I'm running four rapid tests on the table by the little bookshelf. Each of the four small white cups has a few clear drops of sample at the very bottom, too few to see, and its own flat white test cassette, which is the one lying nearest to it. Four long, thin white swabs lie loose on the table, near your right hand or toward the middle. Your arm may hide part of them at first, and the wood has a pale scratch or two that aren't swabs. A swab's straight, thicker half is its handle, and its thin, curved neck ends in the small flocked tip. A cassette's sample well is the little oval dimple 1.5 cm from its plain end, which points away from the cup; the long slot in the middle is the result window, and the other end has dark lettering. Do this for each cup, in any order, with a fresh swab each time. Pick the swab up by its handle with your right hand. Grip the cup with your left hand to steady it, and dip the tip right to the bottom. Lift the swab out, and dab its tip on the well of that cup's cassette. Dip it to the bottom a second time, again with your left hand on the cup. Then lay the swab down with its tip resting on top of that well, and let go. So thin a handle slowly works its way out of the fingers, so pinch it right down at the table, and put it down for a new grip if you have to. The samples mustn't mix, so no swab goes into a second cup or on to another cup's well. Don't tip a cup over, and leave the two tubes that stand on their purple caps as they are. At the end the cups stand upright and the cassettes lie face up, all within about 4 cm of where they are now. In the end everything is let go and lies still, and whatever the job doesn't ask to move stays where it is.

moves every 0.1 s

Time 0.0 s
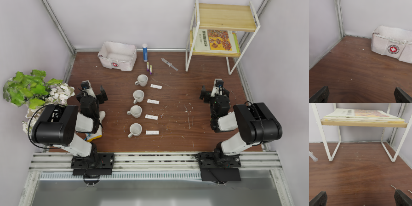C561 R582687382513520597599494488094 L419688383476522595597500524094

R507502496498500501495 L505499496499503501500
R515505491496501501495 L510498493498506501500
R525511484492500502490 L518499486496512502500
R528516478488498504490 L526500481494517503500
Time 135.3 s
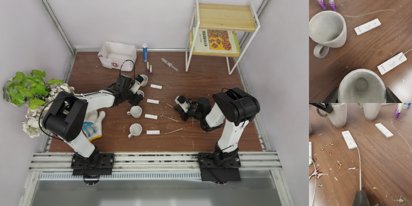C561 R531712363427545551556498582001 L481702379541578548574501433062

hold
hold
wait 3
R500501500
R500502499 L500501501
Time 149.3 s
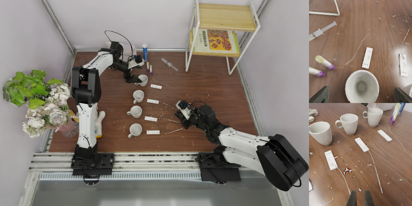C561 R531696348436548560567496574013 L485692407578563500499501400093

R533506507496539497500
R535507504497540498500
R538508503498540498500
R542509501499540498500
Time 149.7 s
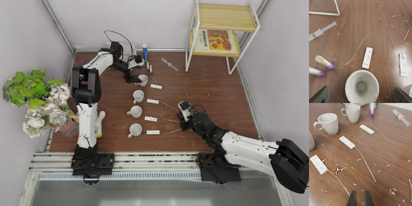C561 R535696346456550574585497552013 L485692407578563500499501400093

R546510500500541498500
R548511498502540498500
R550511496503540498500
R549512494503538498500
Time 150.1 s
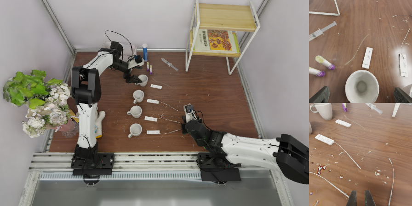C561 R542700344480552583597497525013 L485692407578563500499501400093

R547511493503536499500
R541511494504532501500
R533506497505528503500
R527503499506523504500
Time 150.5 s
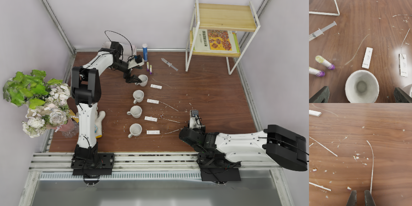C561 R552707340502555584600494501013 L485692407578563500499501400093

R521498501506518504500
R515497502506514504500
R511498503506511503500
R508499503505509501500
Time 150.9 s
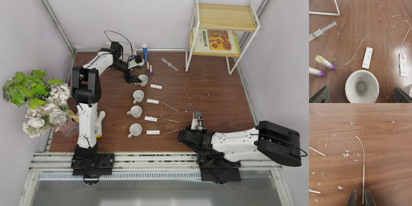C561 R555710339510555583600497491013 L485692407578563500499501400093

R506499504505508501500
R504498505506507502500
R503495505506506503500
R503493505507505502500
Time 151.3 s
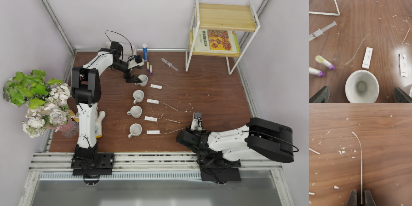C561 R555712339512556582599499487013 L485692407578563500499501400093

R504491505507504501500
R505491505506503500500
R505491504506503499500
R506491504506503499500
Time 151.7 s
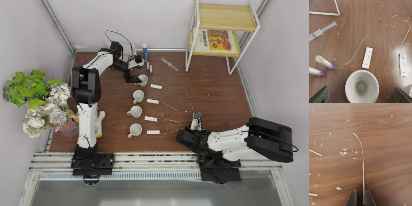C561 R554711339512555583599501486013 L485692407578563500499501400093

R506492504505503498500
R505494503504502498500
R504496501502501498500
R503498500
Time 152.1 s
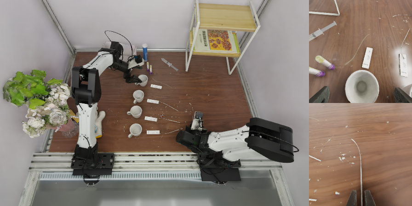C561 R555709340514551585599500484013 L485692407578563500499501400093

R502500500
hold
hold
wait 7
R499507499 L501507499
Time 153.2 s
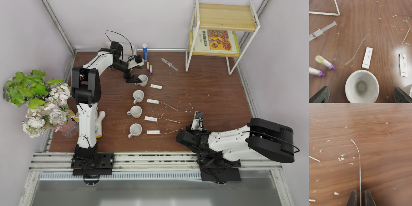C561 R556710340514551585599499484013 L485693407578563500499501400093

R499512499 L502514499
R496514500500500503500 L503521501
R493513502502500507500 L503522505502500499500
R494511501502500506500 L504521505502500500500
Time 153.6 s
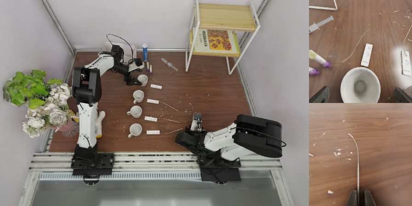C561 R556714340516551585599496484013 L485699407578563499500500400093

R497510500501500504500 L504519502501500500500
R498509498498499503500 L504511501
R499510496497499503500 L504505501
R500510495496498503495 L504501502
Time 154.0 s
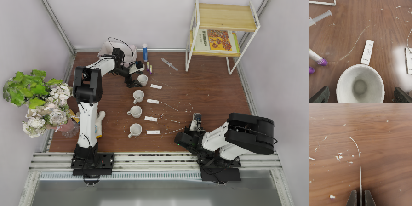C561 R556714341516548587598499483012 L485703407578563500500499400093

R500509495495498502495 L503500502
R501509495495498501495 L503500501
R501509495495498501495 L503500501
R501508495495499501500
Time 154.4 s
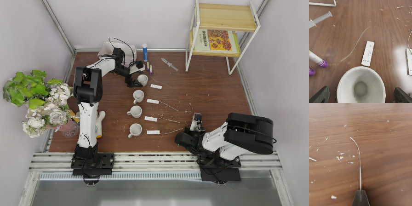C561 R555714342515547587598501483001 L486703407578563500500500400093

R501508495495499500500
R501508495495498500500
R501508495495498500500
R501504496497499500505
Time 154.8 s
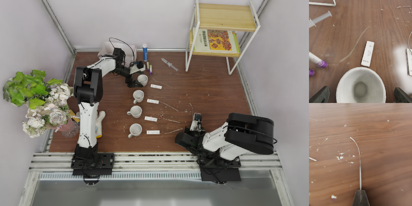C561 R555714341515547587598502483001 L486703407578563500500500400093

R501501496499499499500
R502495496502499497500
R504491497504499496500
R505478498503500495500
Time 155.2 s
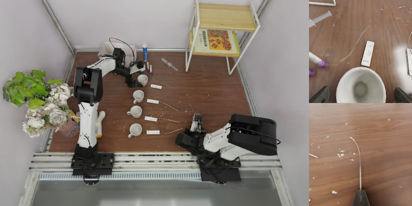C561 R555714340513549586599500485001 L486703407578563500500500400093

R506468500504501496500
R504467501504501497500
R504466503506502496500
R506469504506502494500
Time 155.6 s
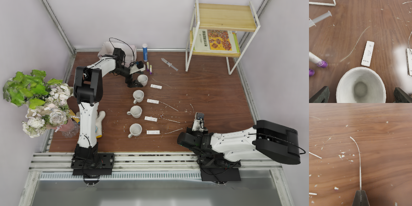C561 R556708338512552584599499486001 L486703407578563500500500400093

R504467505507503495500
R502468506508503496500
R501471507509503497500
R499473508510502499500
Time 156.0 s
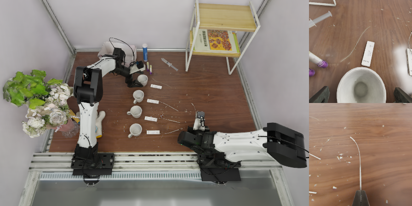C561 R558705338515554583599494486001 L486703407578563500500500400093

R496472509511502502500
R493470510511502504500
R491469511512502505500
R491469511512502505500
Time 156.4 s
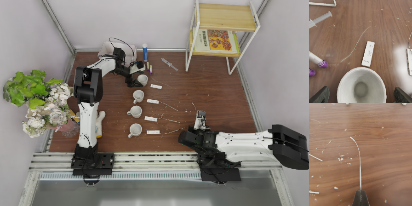C561 R557703338514554583599497486001 L486703407578563500500500400093

R493473510511502503500
R494475510511503502500
R494476510511503502500
R494476510511503502500
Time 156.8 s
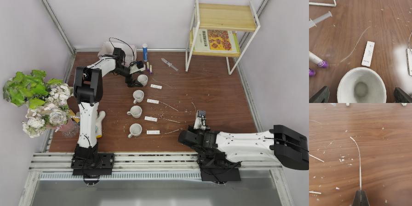C561 R557702338513554583599497486001 L486703407578563500500500400093

R494477510511502502500
R494476510511502503500
R496479509511502502500
R498481508510503501500
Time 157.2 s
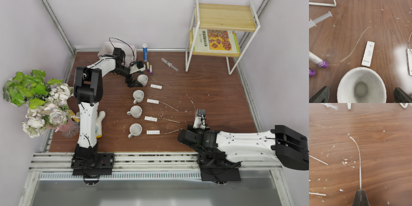C561 R556699339513552585599499486001 L486703407578563500500500400093

R500485507509503500500
R502490505507502499500
R503494503504502499500
R503498501
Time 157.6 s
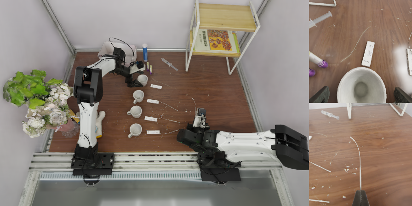C561 R555696340514546588599500484001 L486703407578563500500500400093

R502500500
hold
R501502500
R501502499
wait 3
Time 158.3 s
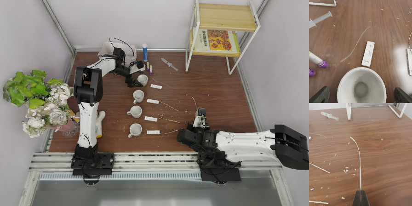C561 R556696340515545588599499484001 L486703407578563500500500400093

hold
hold
hold
R498497501500497498500 L500500500500500500495
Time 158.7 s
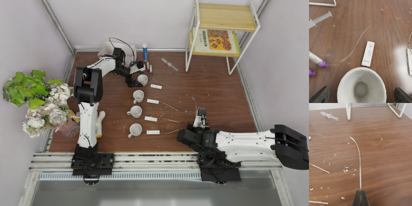C561 R556696340515545588599499484001 L486703407578563500500500400092

R497494502500494495500 L500500500500500500495
R494487505500489489500 L500500500500500500490
R492482508500486485500 L500500500500500500490
R488479510499483482500 L500500500500500500490
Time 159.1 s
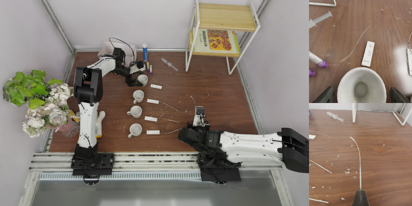C561 R555692341511544589599490492001 L486703407578563500500500400079

R484477512499480481500 L500500500500500500490
R481475514499478480500 L500500500500500500490
R479473515500477480500 L500500500500500500490
R477472515500476479500 L500500500500500500490
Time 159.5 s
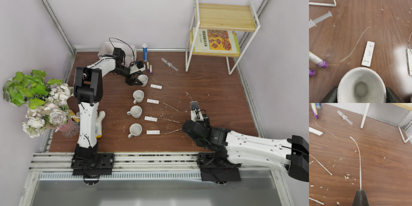C561 R552686345505544590595471509001 L486703407578563500500500400064

R475471516501476479500 L500499500500500500490
R474470517501476479500 L500499500500500500494
R473470518501476480500 L500499500500500500495
R472470520502475480500 L500499500500500500495
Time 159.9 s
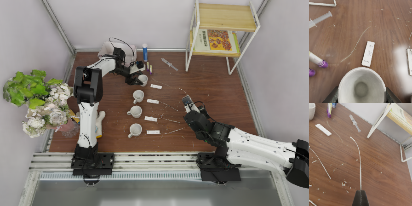C561 R548678350498545589583452527001 L486703407578563500500501400061

R471472520502475480500 L500499500500500500505
R469473521502475480500
R467472522502475481500
R466471523503475482500
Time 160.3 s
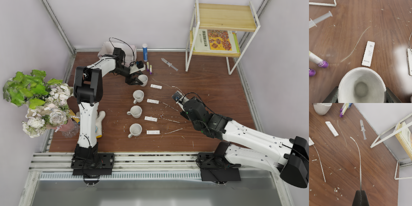C561 R542673356491550586563436543001 L486703407578563500500501400061

R467472524504475483500
R467475525504475483500
R467477525503476482500
R467478526503476482500
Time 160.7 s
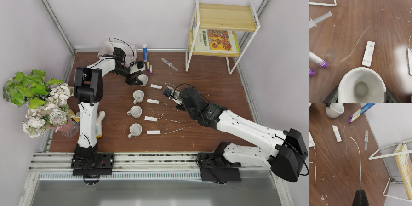C561 R534668364485553583539426554001 L486703407578563500500501400061

R467479526503476482500
R470485526503476481500
R471490525502476481500
R471493526502476480500
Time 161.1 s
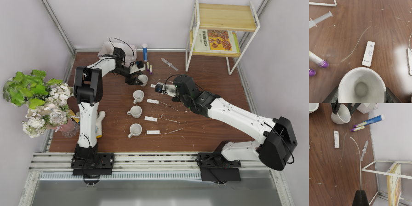C561 R526665373480557580513421560001 L486703407578563500500501400061

R471494526502476480500
R469495527502477480500
R468497528501477480500
R467499530501479481500
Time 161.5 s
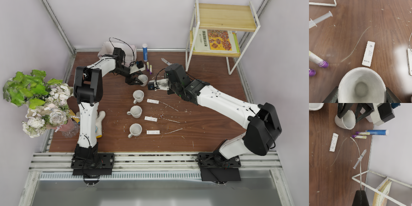C561 R517664382478562575485421560001 L486703407578563500500501400061

R469501531500481483500
R479501522500486489500
R483505519500491493500
R485507516500494497500
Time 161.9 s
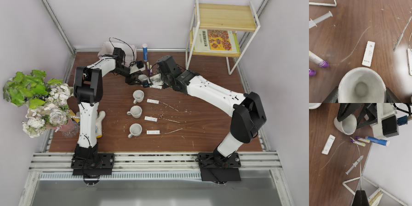C561 R511666389478565572469425558001 L486703407578563500500501400061

R482508518500495499500
R483507517500496500500
R485504515501496501500
R489499511502497502500
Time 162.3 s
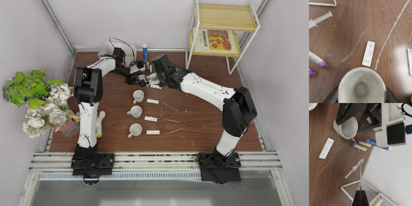C561 R508670393479567571466427559001 L486703407578563500500501400061

R489499509502497502500
R488498509502497502500
R486499510501496502500
R487501510501496502500
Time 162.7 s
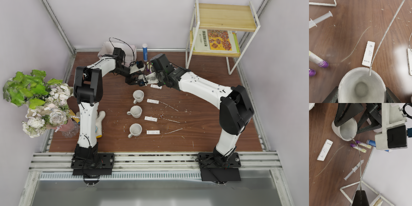C561 R506670395479568571466427559001 L486703407578563500500501400061

R488502508501496502500
R489502507501497502500
R490499507501497502500
R491496506502497503500
